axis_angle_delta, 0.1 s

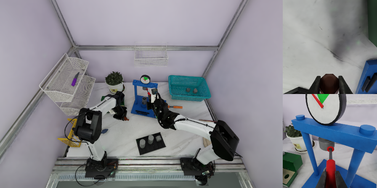R 374 -10 242, 94 28 -20, 29 -96 -1, 14. L 306 187 56, -3 -22 -98, 93 -37 5, 26. Camera -117 57 869, 63 -1 -77, -1 -100 0

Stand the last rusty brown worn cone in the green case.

right position: 0.0 0.0 0.0; rotation: 0.65 -0.67 -0.37 0.1; gripper: 0.0
left position: 0.4 0.2 3.1; rotation: 0.60 -0.72 -0.36 12.3; gripper: 1.5
